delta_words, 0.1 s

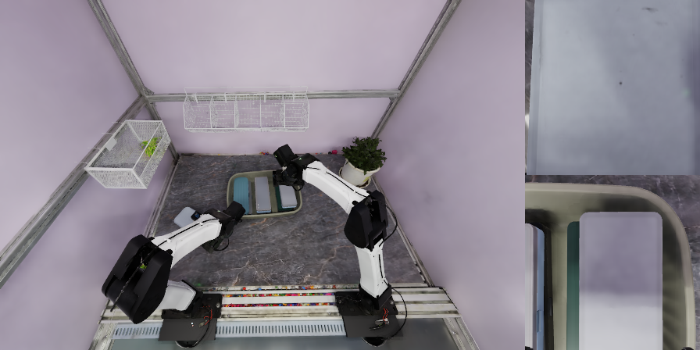R 103 659 505, -5 89 45, 100 2 6, 79. L -209 743 290, -43 87 25, 49 -1 87, 88. Camera 795, 0 77 63, 100 1 0

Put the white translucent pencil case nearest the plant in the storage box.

R right 3 up 17 near 15 tipnear 1 ccw 8 tipright 2 open 1 L left 1 up 27 near 1 tipnear 1 cw 12 tipleft 1 close 41
